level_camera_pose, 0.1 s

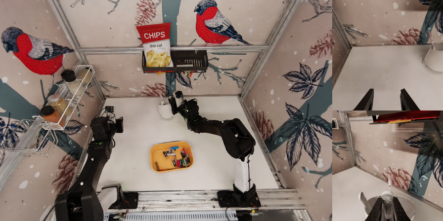R 25 651 621, -59 5 81, 81 -2 59, 14. L -274 644 472, 5 39 92, 100 -1 -5, 37. Camera 858, -1 77 63, 100 1 0
R506663405441505581581498559014 L431661368505539592600499495037

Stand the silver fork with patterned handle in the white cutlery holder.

R506662405441505581581498559000
